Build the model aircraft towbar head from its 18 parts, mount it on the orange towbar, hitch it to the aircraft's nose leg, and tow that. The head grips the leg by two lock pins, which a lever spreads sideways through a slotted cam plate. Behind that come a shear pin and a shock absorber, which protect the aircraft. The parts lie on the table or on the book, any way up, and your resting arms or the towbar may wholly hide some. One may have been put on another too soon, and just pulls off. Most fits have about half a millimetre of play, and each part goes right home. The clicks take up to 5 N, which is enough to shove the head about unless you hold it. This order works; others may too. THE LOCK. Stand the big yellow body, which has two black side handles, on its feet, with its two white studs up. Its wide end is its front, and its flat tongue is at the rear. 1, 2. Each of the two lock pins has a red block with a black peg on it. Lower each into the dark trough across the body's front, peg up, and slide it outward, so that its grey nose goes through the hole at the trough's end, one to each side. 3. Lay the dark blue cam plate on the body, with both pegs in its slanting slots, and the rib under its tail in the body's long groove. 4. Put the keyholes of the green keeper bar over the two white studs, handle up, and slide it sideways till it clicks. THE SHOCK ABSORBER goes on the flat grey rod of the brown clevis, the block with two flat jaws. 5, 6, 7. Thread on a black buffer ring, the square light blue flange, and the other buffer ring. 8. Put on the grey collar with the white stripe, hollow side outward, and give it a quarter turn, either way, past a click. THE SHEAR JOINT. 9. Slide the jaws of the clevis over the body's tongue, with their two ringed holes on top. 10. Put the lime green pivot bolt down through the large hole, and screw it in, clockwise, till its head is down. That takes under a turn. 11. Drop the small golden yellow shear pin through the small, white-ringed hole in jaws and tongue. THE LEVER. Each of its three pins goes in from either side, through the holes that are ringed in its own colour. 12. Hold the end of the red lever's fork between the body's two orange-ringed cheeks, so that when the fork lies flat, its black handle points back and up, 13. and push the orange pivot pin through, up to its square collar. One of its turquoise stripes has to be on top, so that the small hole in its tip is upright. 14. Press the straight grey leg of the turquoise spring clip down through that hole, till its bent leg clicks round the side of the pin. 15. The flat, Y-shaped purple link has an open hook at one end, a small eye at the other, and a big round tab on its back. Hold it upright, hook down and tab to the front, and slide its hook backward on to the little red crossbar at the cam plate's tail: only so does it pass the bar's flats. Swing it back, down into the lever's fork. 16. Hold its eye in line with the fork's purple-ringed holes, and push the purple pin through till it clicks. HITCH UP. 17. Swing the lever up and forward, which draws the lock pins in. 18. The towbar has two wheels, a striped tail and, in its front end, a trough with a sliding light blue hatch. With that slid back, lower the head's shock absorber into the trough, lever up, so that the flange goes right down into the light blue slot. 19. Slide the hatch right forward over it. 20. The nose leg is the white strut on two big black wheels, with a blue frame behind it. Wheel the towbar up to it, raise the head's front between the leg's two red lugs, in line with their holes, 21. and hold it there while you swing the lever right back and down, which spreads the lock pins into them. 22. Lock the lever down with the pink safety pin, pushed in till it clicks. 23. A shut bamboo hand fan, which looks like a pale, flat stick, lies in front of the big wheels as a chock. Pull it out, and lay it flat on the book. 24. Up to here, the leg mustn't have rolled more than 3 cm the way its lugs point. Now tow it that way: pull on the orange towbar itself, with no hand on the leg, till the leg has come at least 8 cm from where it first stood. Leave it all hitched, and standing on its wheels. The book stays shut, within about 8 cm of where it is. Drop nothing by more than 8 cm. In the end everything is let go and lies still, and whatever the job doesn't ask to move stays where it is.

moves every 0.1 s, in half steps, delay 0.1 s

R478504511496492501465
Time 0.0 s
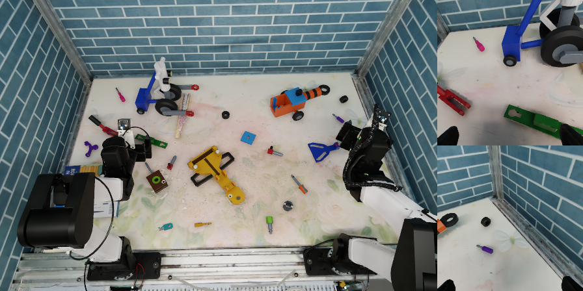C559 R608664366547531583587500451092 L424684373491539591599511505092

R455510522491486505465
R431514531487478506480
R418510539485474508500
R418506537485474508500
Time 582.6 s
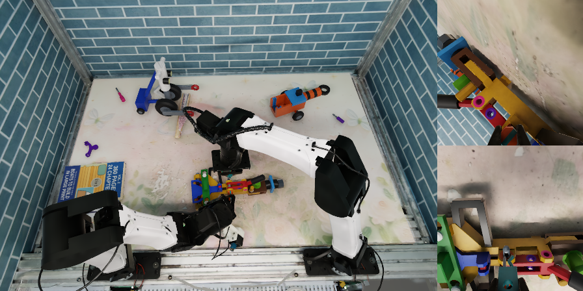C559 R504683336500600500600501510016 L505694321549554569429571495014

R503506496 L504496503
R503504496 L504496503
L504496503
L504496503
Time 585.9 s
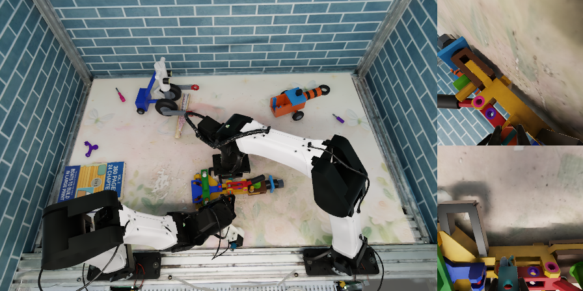C559 R504688336500600499600500509016 L505694321549554569429571495013

R504512499 L502496502
R504512499 L504496503
R504506501 L502496502
R502502502502502500490 L504496503
R500500502 L504496503
R500498502 L502496502
L504496503
L502496502
L504496503
L502496502
L502496502
L504496503
L504496503
L504496503
R500498502504502501514 L502496502500498500516
R500498502504502501511 L504496503500500500516
R500498502502500500509 L502496502500498500513
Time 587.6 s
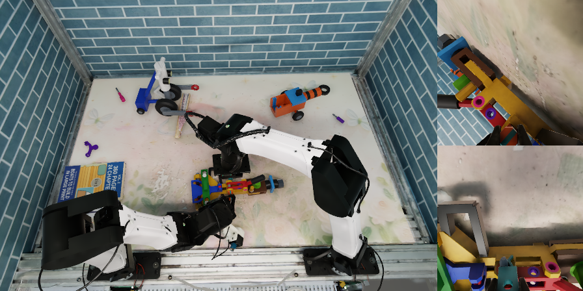C559 R504689336500600499600500508027 L505694321549554568429571495028

R497492504 L504494503
R497492504 L502494502
R497492504 L502494502
R497492504 L502494500
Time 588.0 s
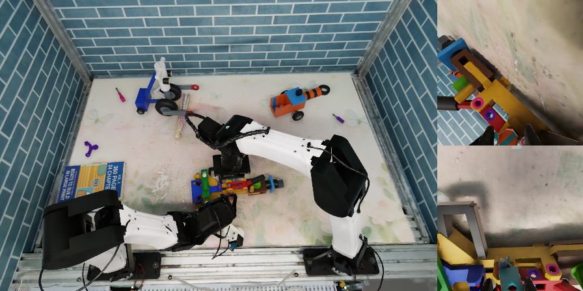C559 R505689336500600499600500508027 L505694321549555568429570495028

R497492504 L502494500
R498478502 L502494500
R500464500498498500500 L500496502
R502448502500498502500
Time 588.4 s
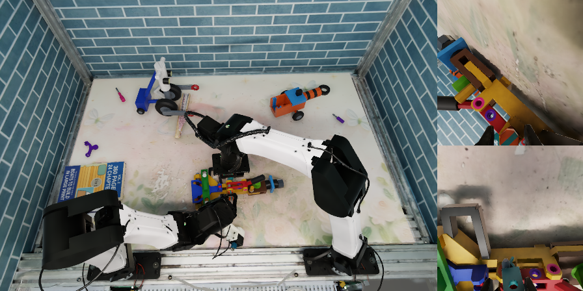C559 R503686337498600501600502508027 L505694322549555568429570494028

R508440503500498502500
R511450508507494511500
R510458516515490520500
R507464521524486530500
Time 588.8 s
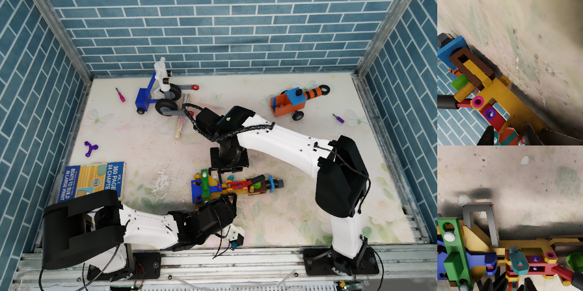C559 R503679337493600505599506512027 L505694322548554569429570494028

R501470535531486537500
R494474544535486539500 L488486496
R489474547539484542500 L475474494
R485470546541484542500 L465456491
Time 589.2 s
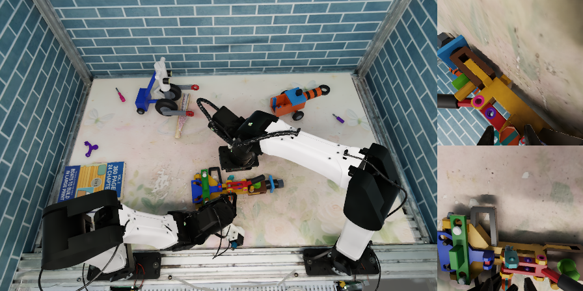C559 R506676340478596518597518519027 L504691322549553569431572494028

R485466546545482543500 L455452488
R486460544545482541500 L458444500497498508500
R488456541547484541500 L456446514494494513500
R485460534538486534500 L466466515492494517500
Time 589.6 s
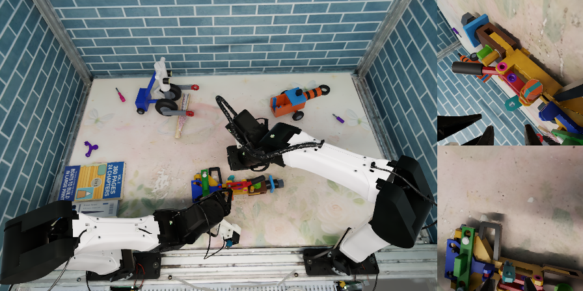C559 R507674344465588532592526528027 L500680322550551571433574494028

R488460531536488529500 L469486536487488518500
R488460531536488529500 L466506552483482524500
R497464524535488527500 L465512564481480524500
R501460522537488527500 L465510566479478519500
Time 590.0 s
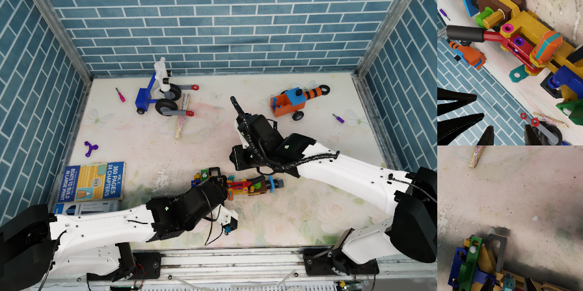C559 R508671346456579542588531535027 L496674331538556574430569483028

R501454522541488528500 L461512565477478517500
R501454520539490528500 L461514559478478515500
R504452517539490526500 L457516559476478515500
R504450515541490526500 L453516558476478513500
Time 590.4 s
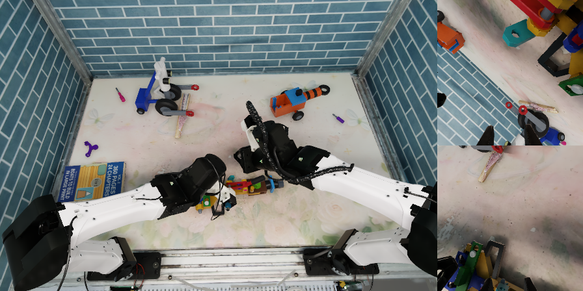C559 R511668347448568552585532542027 L491673343524563574430564468028

R506452513541490524500 L452516556476478513500
R509450509543490524500 L446516555474476511500
R511448510543490524500 L444516551472476510500
R511448506543492524500 L441518548473476508500
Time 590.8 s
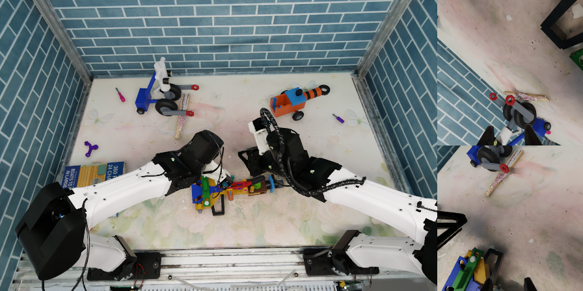C559 R515665346442554561581531550027 L482673357508571570435557450028

R514446504545492523500 L435518543473476508500
R516446500545492523500 L432522541473476506500
R518446499546494521500 L432520539471476506500
R521444495546494521500 L428520536471476504500
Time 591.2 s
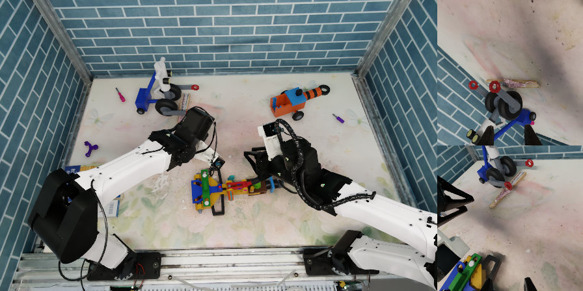C559 R519662345438540568578527556027 L471672367496577564442551436028

R521444493548494521500 L427520532471476502500
R523446491546496519500 L424522526471476502500
R519448491542496518500 L420524521469476502500
R516450490538496515500 L421524519470476500500
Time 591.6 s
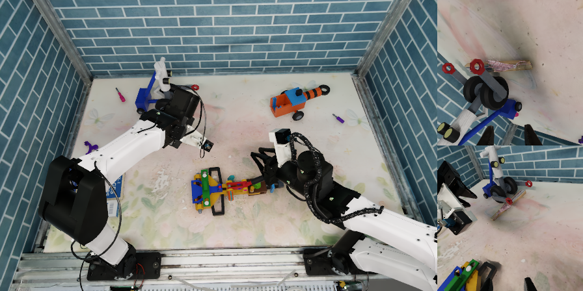C559 R523659343436525572577523560027 L458672374486582556453544423028

R516452490536496515500 L419524517470476500500
R511462493529496512500 L418524511470476498500
R506468497521496509500 L417524504468476496500
R500470498517496508500 L417524500468476496500
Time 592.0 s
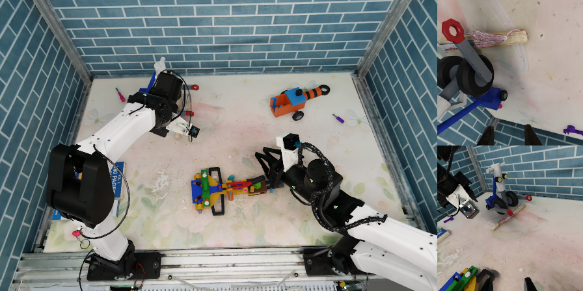C559 R524657342435518574576520562027 L446673380479586547465538415028

R500476498513496506500 L418524497469476494500
R501478496511496506500 L416526492469474494500
R501482496511496506500 L417526488469474492500
R501484496509496505500 L416526482469474492500
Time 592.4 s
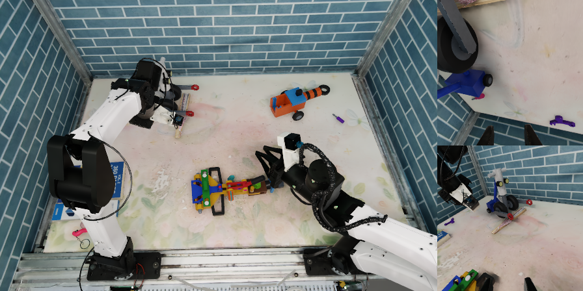C559 R524655342435515574576519563027 L432673383475590537479532407028

R500488498508496503500 L416526478469474490500
R498490500 L419526474469474488500
R498494500 L420528469469474488500
L420528465470474486500
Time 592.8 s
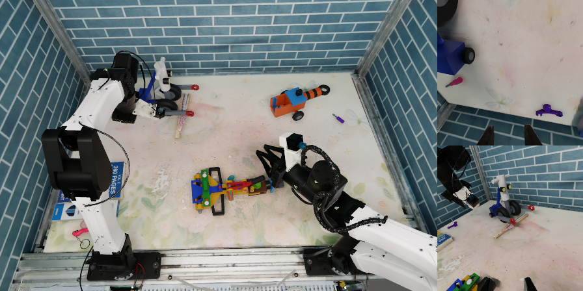C559 R524653342433511574574518565027 L415674384472593524498524403028

L423528461470474486500
R500504500 L425530457470474484500
R502504500 L426532453470474482500
R502504500 L428534450471474480500
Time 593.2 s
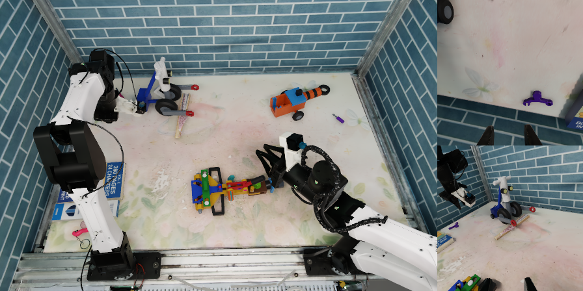C559 R524653342433510574574518565027 L402675382473595514512518402028

R500504500 L437544449473476480500
R500504500 L448550450474478480500
R502504500 L462554452476482483500
R500504500 L473548460480486483500
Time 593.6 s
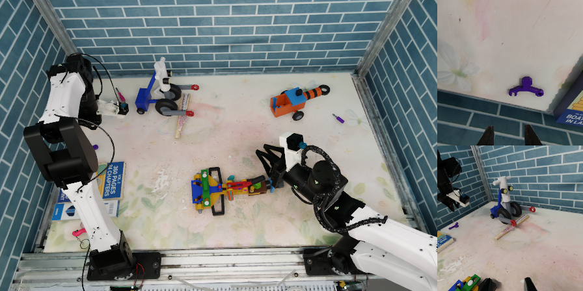C559 R524653342433510574574518565027 L389680378476597503526510404028

R500504500 L486536468484490484500
R500504500 L496536473486494486500
R500504500 L505538477488496486500
R500504500 L509540477488498488500
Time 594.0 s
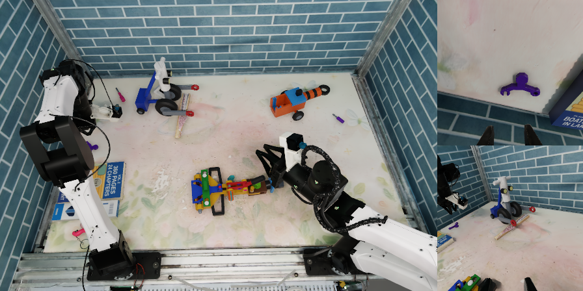C559 R524653342433511574574518565027 L386683376478598500530507405028

L507544477488498488500
L506546475486498488500
L506548475488498488500
L506548473488498488500
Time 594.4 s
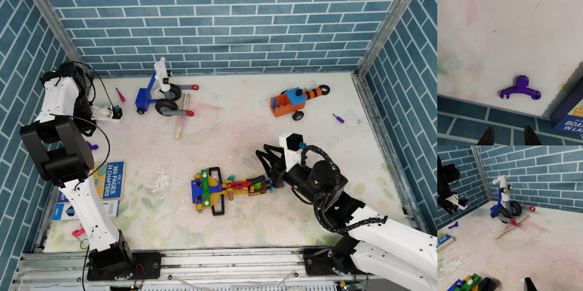C559 R524653342433511574574518565027 L385686376478598500531507405028

L508546473488498488500
L509534477488500488500
L509528479490500488500
L511528477488500488500
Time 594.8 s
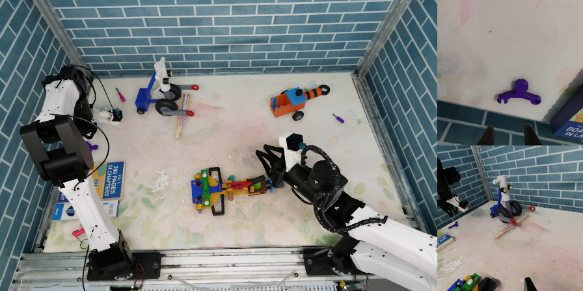C559 R524653342433511574574518565027 L385687376479598499532506405028

L511528477488500488500
L512528475488500488500
L512526475488500488500
L509524477487500490500
L509516481491500493500
